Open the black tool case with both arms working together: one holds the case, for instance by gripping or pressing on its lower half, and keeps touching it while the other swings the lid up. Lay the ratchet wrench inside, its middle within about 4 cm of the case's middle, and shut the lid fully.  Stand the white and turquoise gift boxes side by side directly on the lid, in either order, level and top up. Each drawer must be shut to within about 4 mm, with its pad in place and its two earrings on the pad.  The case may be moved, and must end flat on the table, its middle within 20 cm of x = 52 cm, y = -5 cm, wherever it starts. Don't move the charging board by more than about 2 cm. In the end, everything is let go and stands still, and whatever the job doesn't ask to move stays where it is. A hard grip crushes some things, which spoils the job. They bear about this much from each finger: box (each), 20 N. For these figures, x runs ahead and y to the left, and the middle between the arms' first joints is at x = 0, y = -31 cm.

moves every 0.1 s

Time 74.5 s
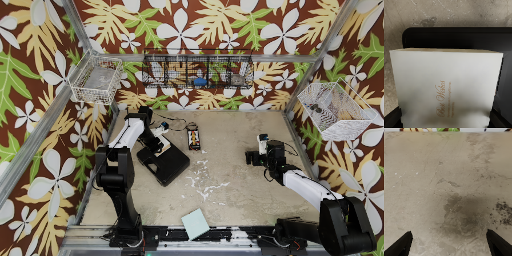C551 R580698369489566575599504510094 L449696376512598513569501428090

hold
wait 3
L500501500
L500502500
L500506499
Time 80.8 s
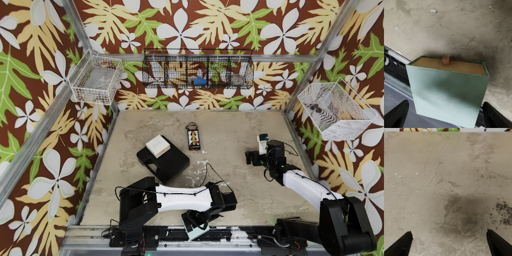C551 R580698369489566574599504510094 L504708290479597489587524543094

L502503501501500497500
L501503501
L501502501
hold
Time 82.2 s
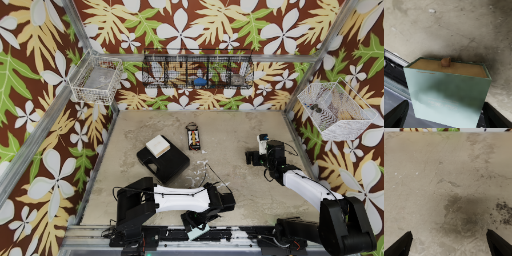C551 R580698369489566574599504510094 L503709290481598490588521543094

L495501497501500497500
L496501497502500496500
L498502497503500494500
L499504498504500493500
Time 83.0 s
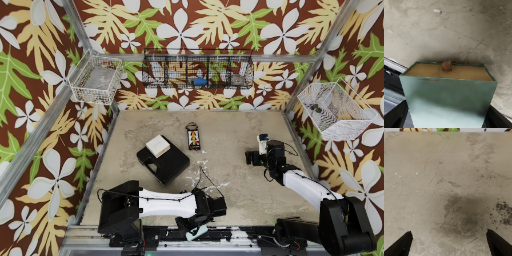C551 R580698369489566574599504510094 L500711289492600496589509544094

L505508500502499496500
L506507500502499496500
L506507501502500495500
L506506501502500495500
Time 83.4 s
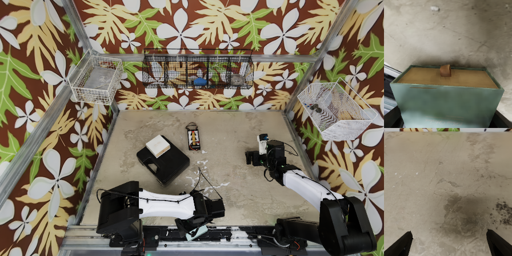C551 R580698369489566574599504510094 L500714289495600497589506544094

L506505501502500495500
L507503501501500496500
L506501501
L505500500
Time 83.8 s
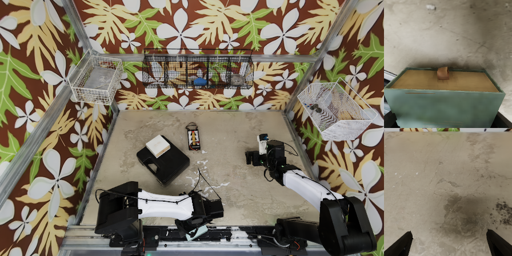C551 R580698369489566574599504510094 L500715289497600498589503545094

L504500500
L504500500
L504500500
L504500500
L503500500
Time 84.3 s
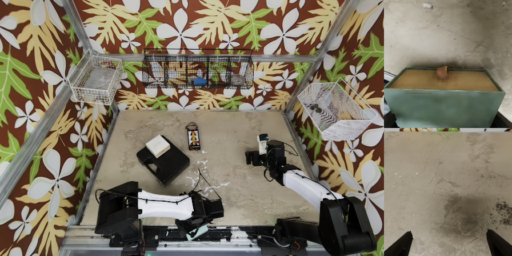C551 R580698369489566574599504510094 L501715289498600498590502545094

hold
hold
hold
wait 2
L500500500500500500495
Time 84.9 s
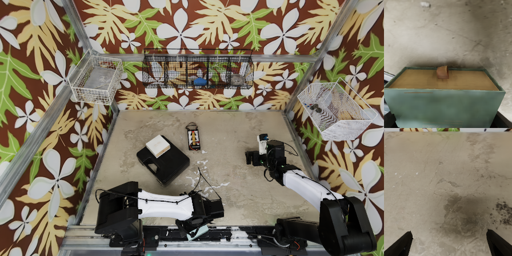C551 R580698369489566574599504510094 L501715289499600498590502544093

L500500500500500501495
L500500500500500501495
hold
hold
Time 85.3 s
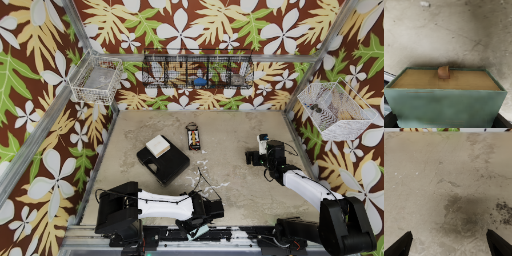C551 R580698369489566574599504510094 L501715289499600498590502545091

hold
L500500500500500500508
hold
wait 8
L500497500500500500514
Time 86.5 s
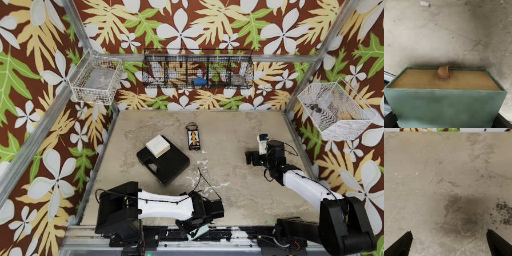C551 R580698369489566574599504510094 L501715289499600498590502545092

L500493500
L499485500500500501495
L497479500500500501495
L495472502500500501495
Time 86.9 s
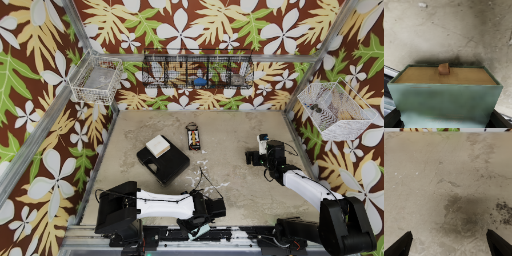C551 R580698369489566574599504510094 L503711289499600499590502544091

L492466505500499501495
L488464513500498501495
L484465519500498501508
L478472530499497502500
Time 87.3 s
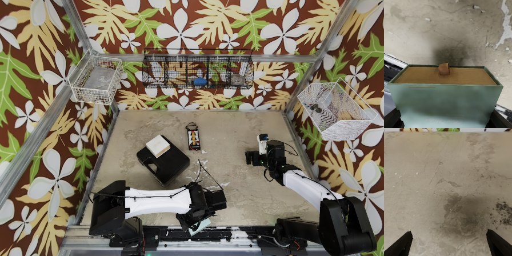C551 R580698369489566574599504510094 L502701294501600499588500548091

L475476536499497502500
L473480543499497502500
L473481545499498501500
L474480547499498501500
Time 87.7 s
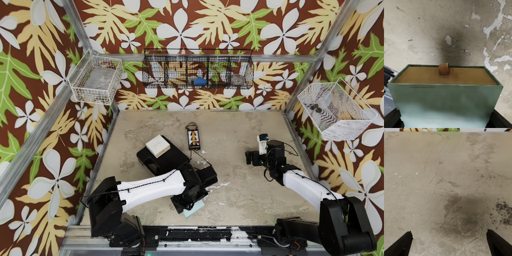C551 R580698369489566574599504510094 L496696309499600499583501556091

L475479547499499500500
L476480547498499501500
L475482545498500502500
L476485544497500502500
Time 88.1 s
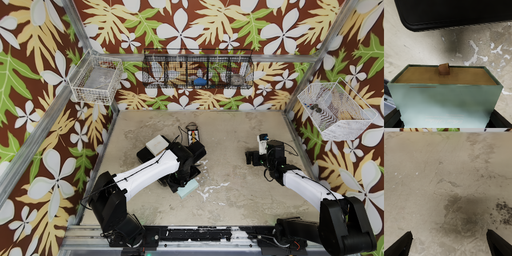C551 R580698369489566574599504510094 L489689327500600500578500562091

L476486544497499501500
L476490545497499501500
L476494545497498501500
L478500542497499501500
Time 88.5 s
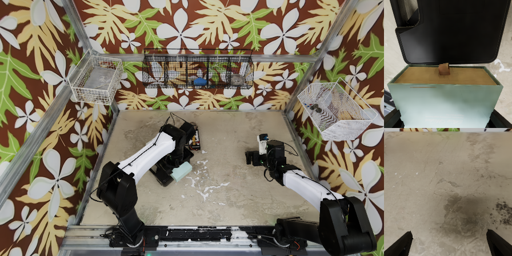C551 R580698369489566574599504510094 L482686344499600500574501567091

L480504539497499500500
L482510533497500500500
L485513528498500499500
L489515520
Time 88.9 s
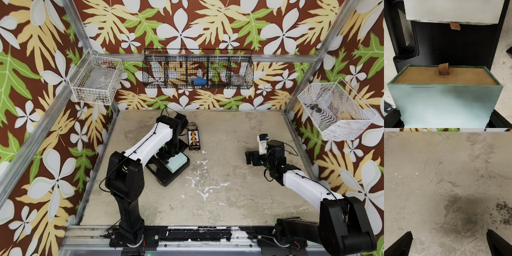C551 R580698369489566574599504510094 L477689355497600497571504570091

L493515517500501498500
L497514513
L498514509
L498513505
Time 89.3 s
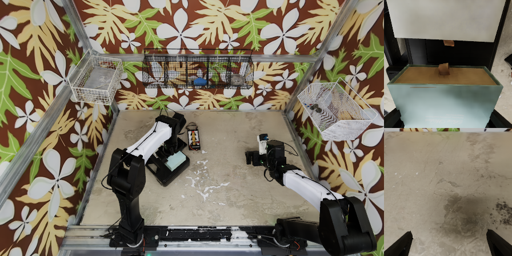C551 R580698369489566574599504510094 L476693359498600498572503570091

L498513502
L498510502
L498508501
L498507500
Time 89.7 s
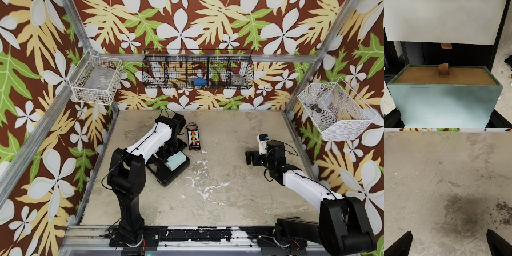C551 R580698369489566574599504510094 L476694359498600499572502570091

L497507499
L497507499
L497507499
L498505499
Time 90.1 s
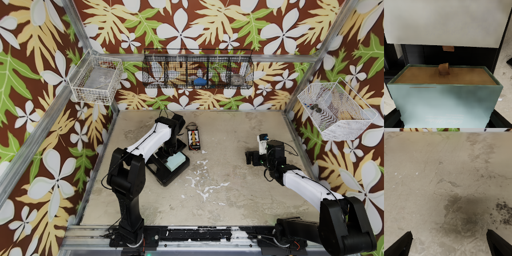C551 R580698369489566574599504510094 L475695359499600498572502569091

L500503500
hold
hold
hold
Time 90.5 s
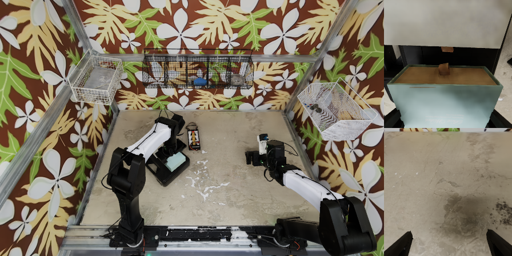C551 R580698369489566575599504510094 L475695359500600498572502569091

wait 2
L499501500
L499503499
L500507499
L501510500
L501511501
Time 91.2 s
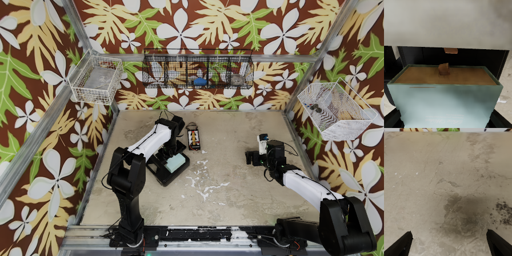C551 R580698369489566575599504510094 L475698358499600497572503569091

L502511502
L502509502
L502509502
L502508502501500500514
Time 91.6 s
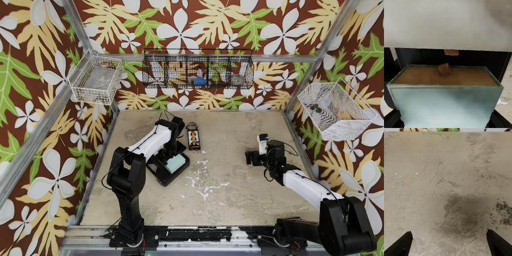C551 R580698369489566575599504510094 L475699358499600497572502569092

L502507502
L502501502
L502491502
L502479501
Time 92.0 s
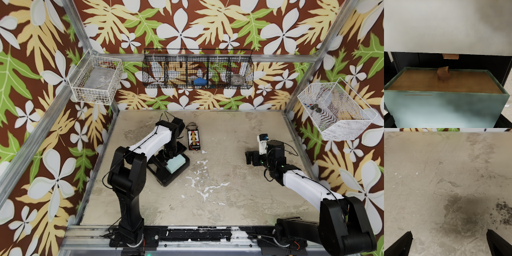C551 R580698369489566575599504510094 L475700358499600497572503569094

L502467502
L500457498
L498453492
L492455477
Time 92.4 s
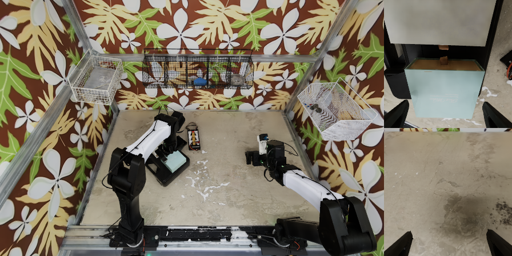C551 R580698369489566575599504510094 L475691360500600498572501569094

L487456466
L483460457
L482465452
L484477457
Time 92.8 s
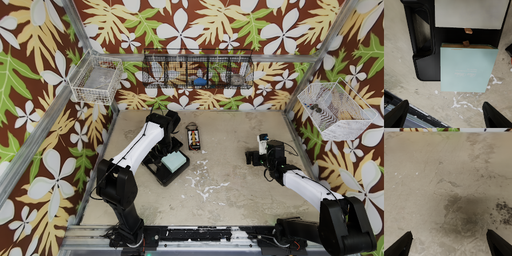C551 R580698369489566575599504510094 L471680350500600499572501569094

L488484467
L493490481
L496493488
L498494492
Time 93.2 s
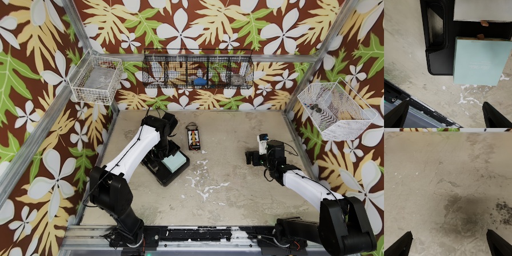C551 R580698369489566575599504510094 L469678345499600498572502569094

L499494492
L499494492
L499494494
L499495496
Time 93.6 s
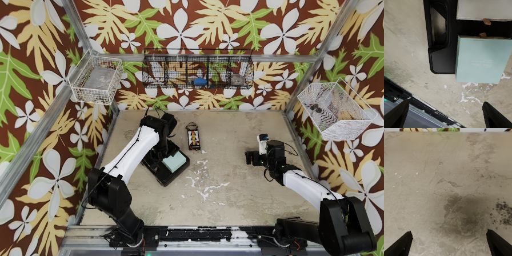C551 R580698369489566575599504510094 L468677343499600498572502569094

L499497498
hold
hold
hold
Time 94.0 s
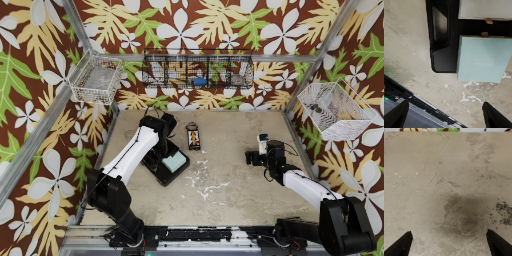C551 R580698369489566575599504510094 L468677343499600497572502569094

hold
hold
hold
hold
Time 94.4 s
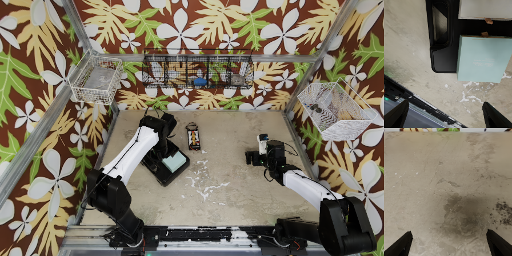C551 R580698369489566575599504510094 L468677343499600497572502569094

hold
hold
hold
hold
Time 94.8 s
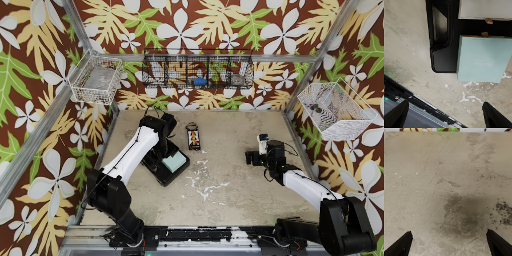C551 R580698369489566575599504510094 L468677343499600497572502569094

hold
hold
hold
hold
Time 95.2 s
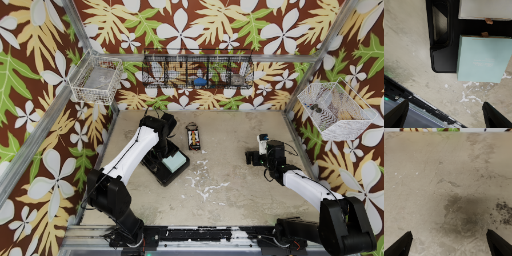C551 R580698369489566575599504510094 L468677343499600497572502569094

done
